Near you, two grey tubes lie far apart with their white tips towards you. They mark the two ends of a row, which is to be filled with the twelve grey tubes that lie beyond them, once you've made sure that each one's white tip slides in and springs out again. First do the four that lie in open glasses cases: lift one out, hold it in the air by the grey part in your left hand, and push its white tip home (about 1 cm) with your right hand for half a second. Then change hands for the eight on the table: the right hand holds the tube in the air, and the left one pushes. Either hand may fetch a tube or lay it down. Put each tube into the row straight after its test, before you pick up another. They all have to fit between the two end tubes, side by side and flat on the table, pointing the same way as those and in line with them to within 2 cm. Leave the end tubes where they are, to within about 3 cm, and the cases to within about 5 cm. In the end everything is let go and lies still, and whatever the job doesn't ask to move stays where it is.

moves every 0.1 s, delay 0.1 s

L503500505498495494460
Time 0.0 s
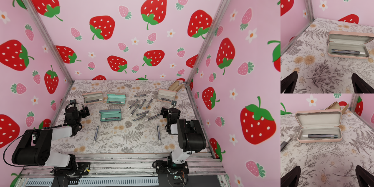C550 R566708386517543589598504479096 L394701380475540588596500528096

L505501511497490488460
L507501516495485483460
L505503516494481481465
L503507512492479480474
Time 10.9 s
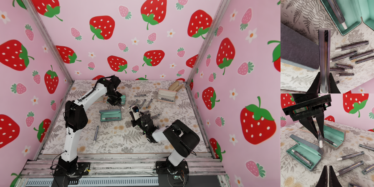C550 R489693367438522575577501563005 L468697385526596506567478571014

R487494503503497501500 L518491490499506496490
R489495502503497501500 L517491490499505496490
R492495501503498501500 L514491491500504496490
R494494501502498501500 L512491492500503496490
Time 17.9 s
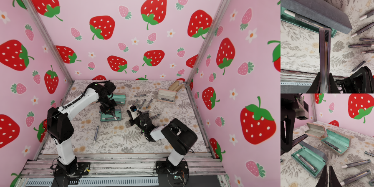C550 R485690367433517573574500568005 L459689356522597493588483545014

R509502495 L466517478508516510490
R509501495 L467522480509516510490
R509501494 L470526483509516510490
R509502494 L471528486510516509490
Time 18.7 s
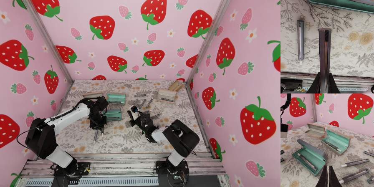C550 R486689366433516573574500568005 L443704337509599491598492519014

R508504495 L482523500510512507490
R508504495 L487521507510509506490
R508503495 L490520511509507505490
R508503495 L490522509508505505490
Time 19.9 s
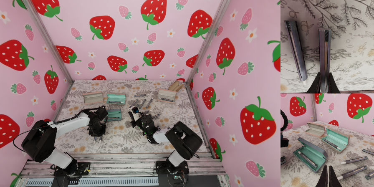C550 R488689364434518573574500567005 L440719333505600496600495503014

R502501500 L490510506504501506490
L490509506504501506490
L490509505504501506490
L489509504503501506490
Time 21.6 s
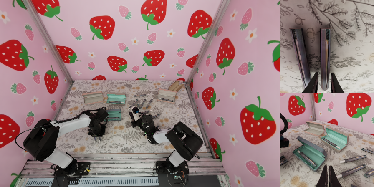C550 R488690364434518573574500567005 L437722334500600500600500501023

hold
L501481500507500496500
L501464501513501492500
L501458503514508494500
L502463504511516499500
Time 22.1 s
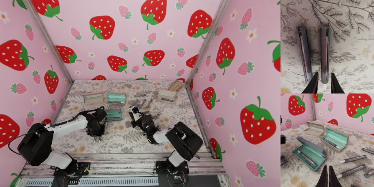C550 R488690364434518573574500567005 L437716334504600507600496500023

L502477506506522506500
L503481510505526508500
L504482516506527508500
L505484519507528508500
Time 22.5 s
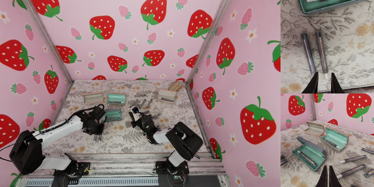C550 R488690364434518573574500567005 L438708336504599515598498481023

L506487521507528509500
L507489523507529509500
L508490525507529508500
L509491526508529508500
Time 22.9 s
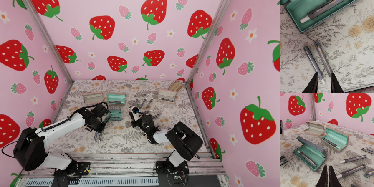C550 R488690364434518573574500567005 L440706342500598519588509454023

L511491527508529507500
L512492529509529507500
L514492531510529506500
L514492531510529506500
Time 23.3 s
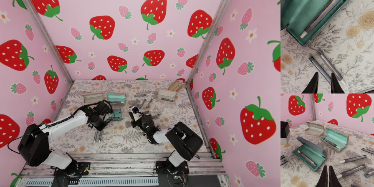C550 R488690364434518573574500567005 L441705346498597522575517435023

L515492532510530506500
L515491533510530505500
L515492533510529505500
L515492533510529505500
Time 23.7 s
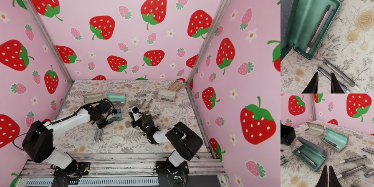C550 R488690364434518573574500567005 L443705352498596528553525419023

L513492527509522503500
L512492526508519503500
L511492525508517502500
L510493525508516502500
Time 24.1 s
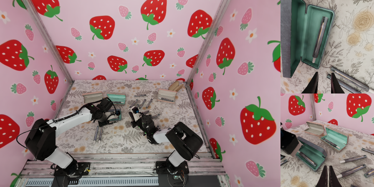C550 R488690364434518573574500567005 L446706357500595532532531410023

L508493522507513501500
L508495519507513500500
L508498518506513500500
L508501517506514501500
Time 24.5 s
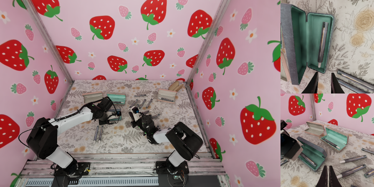C550 R488690364434518573574500567005 L447705361502593536518535408023

L507504514506514501500
L505504511504511500500
L504502509503507499500
L505499509503504498500
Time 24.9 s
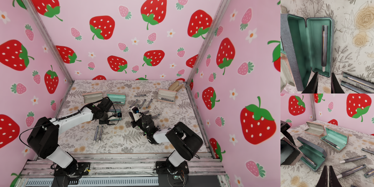C550 R488690364434518573574500567005 L447707362503592538507538408023

L505499508503503498500
L504499507502502498500
L504500506502501498500
L503500505
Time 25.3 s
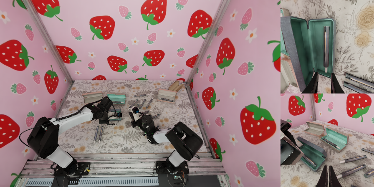C550 R488690364434518573574500567005 L448707363504592540505540408023

L503500504
L502500502
hold
hold
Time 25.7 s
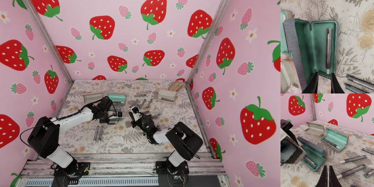C550 R488690364434518573574500567005 L448707365505591541506541409023

hold
L499512504496500501500
L498522508494499503500
L498527511492499504500
L501515510496499502500
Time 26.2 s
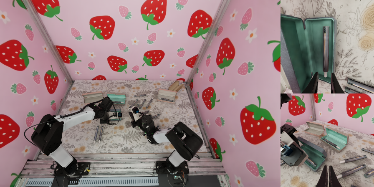C550 R488690364434518573574500567005 L447713365502593536506536407023

L503507510498500501500
L504504509499500500500
L504506510498500501500
L502507508
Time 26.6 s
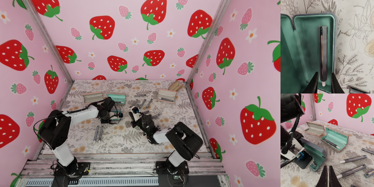C550 R488690364434518573574500567005 L447718367499595531506531405023

L502506506498499501500
L501509507
L501511507498499501500
L501514508
